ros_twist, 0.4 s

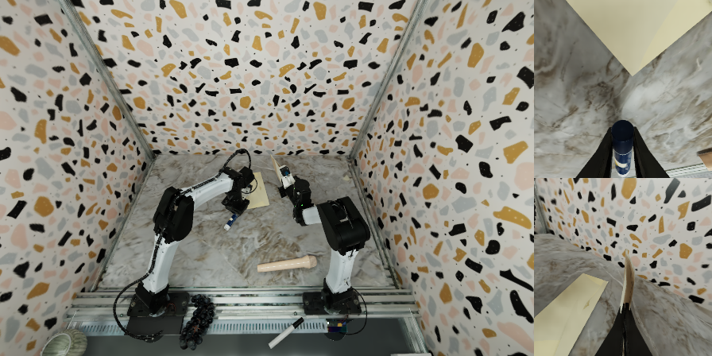R 482 -147 148, 93 35 -15, 37 -90 22, 2. L 353 55 46, -2 1 -100, -47 -88 0, 24. Camera -132 -58 884, 63 -2 -77, -1 -100 2

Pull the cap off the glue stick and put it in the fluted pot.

right_twist: {linear: {x: 0.019, y: 0.100, z: 0.012}, angular: {x: -0.37, y: 0.00, z: 0.21}}
right_gripper: {position: 0.000}
left_twist: {linear: {x: -0.042, y: 0.085, z: 0.036}, angular: {x: 0.00, y: 0.00, z: 0.00}}
left_gripper: {position: 0.009}
